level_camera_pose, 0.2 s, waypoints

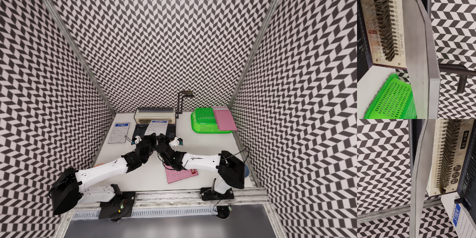R -111 658 414, -32 24 92, 1 97 -25, 30. L -162 659 434, 15 26 95, 1 -96 26, 2. Camera 883, 0 76 65, 100 0 0
R472664354468524592501597475030 L460665359515526595501404526002

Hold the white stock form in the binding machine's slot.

R474664353468524591501597475030 L457666357515526595501403526000
